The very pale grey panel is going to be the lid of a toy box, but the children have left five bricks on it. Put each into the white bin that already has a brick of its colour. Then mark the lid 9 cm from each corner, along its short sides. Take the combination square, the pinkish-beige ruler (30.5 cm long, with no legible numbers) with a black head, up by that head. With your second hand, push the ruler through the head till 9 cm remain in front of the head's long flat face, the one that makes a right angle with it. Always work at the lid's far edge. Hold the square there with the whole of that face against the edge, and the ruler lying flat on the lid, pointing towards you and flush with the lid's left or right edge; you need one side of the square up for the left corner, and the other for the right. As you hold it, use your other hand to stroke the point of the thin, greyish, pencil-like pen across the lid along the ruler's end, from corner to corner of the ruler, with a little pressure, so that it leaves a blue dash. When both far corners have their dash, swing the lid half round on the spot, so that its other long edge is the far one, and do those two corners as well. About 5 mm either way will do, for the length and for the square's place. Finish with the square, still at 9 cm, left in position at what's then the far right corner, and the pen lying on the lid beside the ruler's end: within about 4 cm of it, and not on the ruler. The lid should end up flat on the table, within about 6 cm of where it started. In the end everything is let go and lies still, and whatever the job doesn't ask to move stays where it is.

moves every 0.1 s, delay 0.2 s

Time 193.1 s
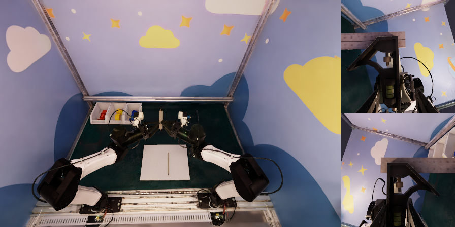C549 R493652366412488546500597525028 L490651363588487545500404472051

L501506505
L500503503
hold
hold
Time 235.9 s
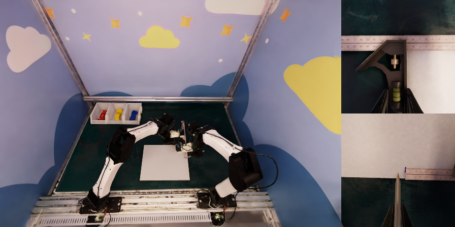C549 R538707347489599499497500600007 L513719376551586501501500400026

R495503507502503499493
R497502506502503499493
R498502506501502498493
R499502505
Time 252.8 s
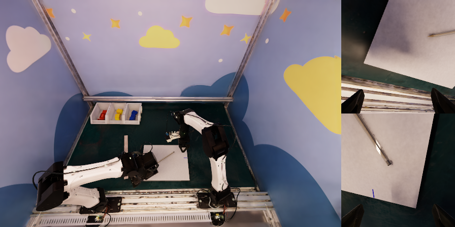C549 R524713366498597476497524597095 L476707315519597513582477552094

R503503500 L510510504501492498500
R503503500 L510511504501494498500
R502503500 L508512503501496499500
R502502500 L505514502501496500500
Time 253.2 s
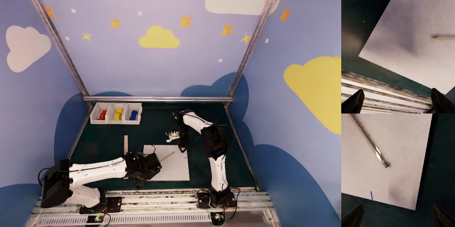C549 R524713366498597477498523597095 L478709315519597513577477560094

L505514502501497500500
L505513502
L504510503
L504508503
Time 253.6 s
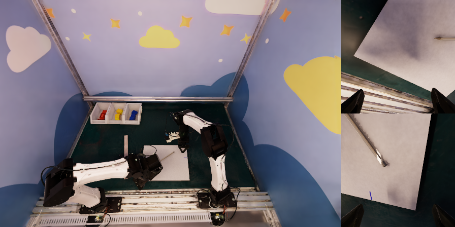C549 R525714366500597476499524597095 L479711315519597513575477563094

L503506503
L502506502
L502506502
L502506502
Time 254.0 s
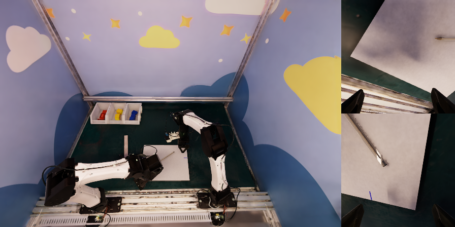C549 R525714366500597476499524597095 L479712315520597513574477563094

L501506502
L501503502
hold
hold
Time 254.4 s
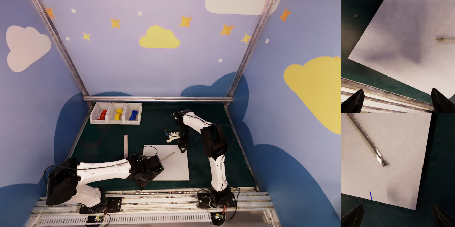C549 R525714366500597476499524597095 L480713315519597514574476563094

hold
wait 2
R499506499 L499506501
R499511498501500501500 L498512502
R499512498 L498512503
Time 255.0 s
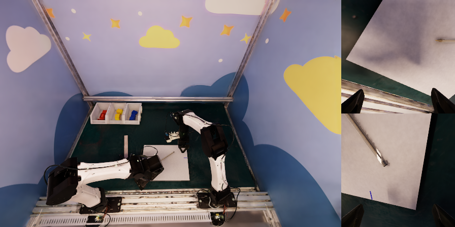C549 R525714366500597476499524597095 L480714316519597515574476563094

R499513497 L499511504500500501500
R498510498 L502507506
R498510498 L501508507
R498507498 L499506507
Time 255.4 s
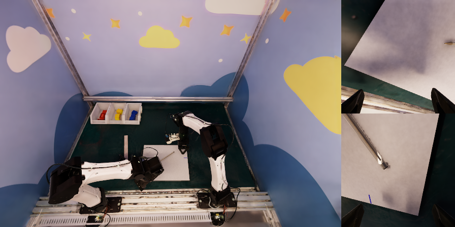C549 R525717365500597476499524597095 L480718316518597514574477563094

R498505498 L498504508
R498504496 L499503509
R499503493 L500503510
R498501495502501502500 L500503508
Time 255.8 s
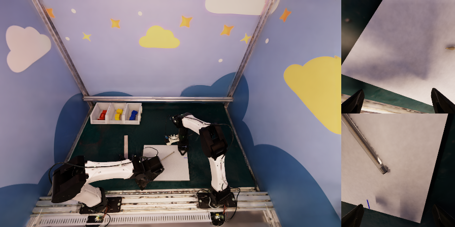C549 R525720363501597475499525597095 L479719318518597515574477564094

R498497498503501502500 L500501505
R498496499503501502500 L501499503
R498496499502501502500 L501499502
R498496499502501502500 L500499502
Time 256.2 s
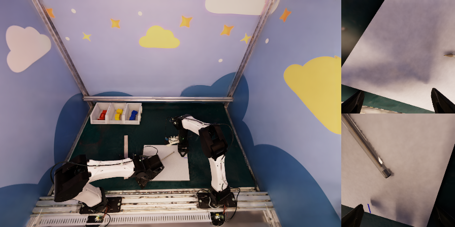C549 R525721362501597475499525597095 L479720319517597515574477563094

R498496499502500502500 L500499502
R498496500
R498496501
R499496502
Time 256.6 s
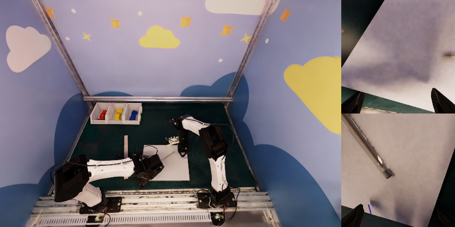C549 R525721362501597476499524597095 L479720320517597515574477563094

R499497501
hold
hold
hold
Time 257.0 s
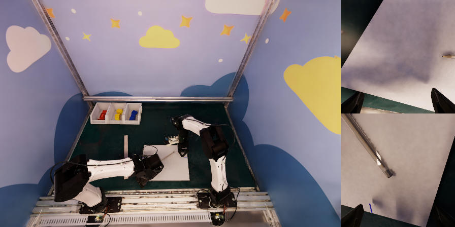C549 R524720362499597477499523597095 L479720320518597515575477563094

hold
R502503496 L500500504
R503504491498501499500 L499500508502499500500
R505503489497501498500 L499500508
R505501489496501498500 L499500507503500502500
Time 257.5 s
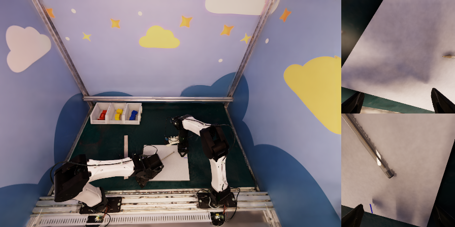C549 R525720361499597477499523597095 L479720320518597515574477563094

R508501483495507497500 L492500516504496501500
R510501477495513497500 L485499525504491501500
R512501472494518498500 L481499532504488500500
R510500471494521499500 L480498535505487500500
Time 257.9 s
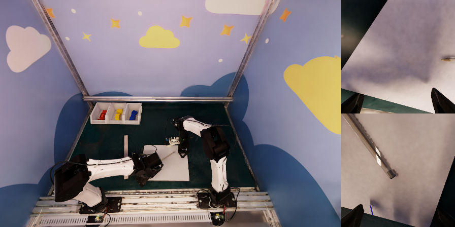C549 R525721360499597478502522597095 L478720322518597514573477565095

R507500473495522500500 L482497535505487499500
R504501474496522500500 L484497536506488499500
R501501475496523501500 L487496537506488499500
R499501477497523501500 L489496538506488498500
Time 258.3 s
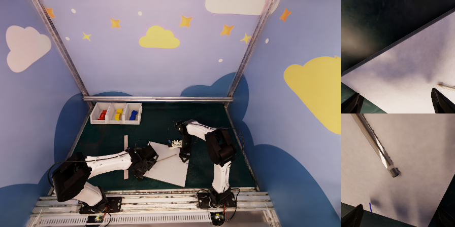C549 R529720351496597476522524595096 L470720332515597517561478576095

R498501478497524501500 L492495539505491498500
R497501478497524501500 L495494541506493498500
R496501478497524501500 L501493539506503498500
R494502478497523501500 L506494536506512498500
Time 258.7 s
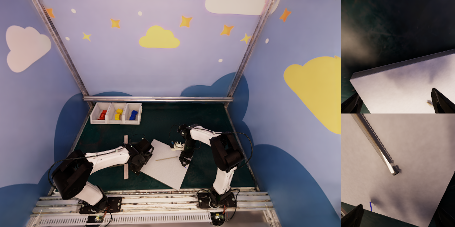C549 R530720345491597478539524589096 L465721339513597519552477583095

R492502478497523501500 L510494533506519498500
R490502479497523501500 L512494532505522498500
R488501479497523501500 L514493532505524498500
R486501480498523502500 L516493532505525497500
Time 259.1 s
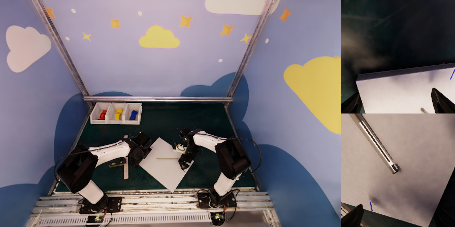C549 R531720338486597481560523577096 L464721349514597518560477577095

R485501481498524502500 L517493530505525497500
R483501483498524503500 L517493527504525497500
R482501484499524503500 L518494526504526497500
R480500486499524503500 L518494524503525498500
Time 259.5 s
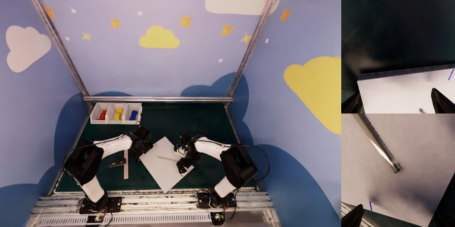C549 R529720332484597483573523564096 L465720357518597517573475564095

R479500487499524503500 L519495523503525498500
R477500489500525504500 L520495522503525498500
R476500491500525504500 L520496520502525497500
R475499492501525504500 L521496518502525497500
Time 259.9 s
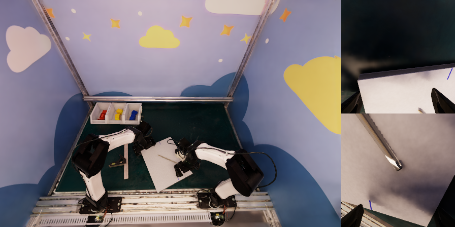C549 R525720325481597487586523546096 L469720365522597513587475543095

R473499495501525504500 L521496517501525497500
R472499496502525504500 L522497516501525498500
R471498498502526504500 L523497514501525498500
R470498500503526504500 L523498512501524498500
